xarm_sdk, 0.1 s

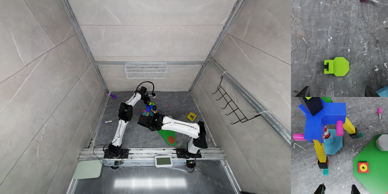R 217 2 231, 65 -6 -76, -13 -99 -3, 36. L 500 1 83, 12 -61 -78, -98 -22 2, 69. Camera -122 65 910, 65 -1 -76, -1 -100 0
right.set_servo_cartesian([217.0, 2.5, 230.9, -177.6, -40.8, -9.2])
right.set_gripper_position(322)
left.set_servo_cartesian([500.4, 1.0, 83.4, 178.8, -38.5, -76.7])
left.set_gripper_position(613)

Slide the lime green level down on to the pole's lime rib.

right.set_gripper_position(326)
left.set_servo_cartesian([503.2, -7.8, 72.8, 180.3, -38.1, -76.1])
left.set_gripper_position(616)
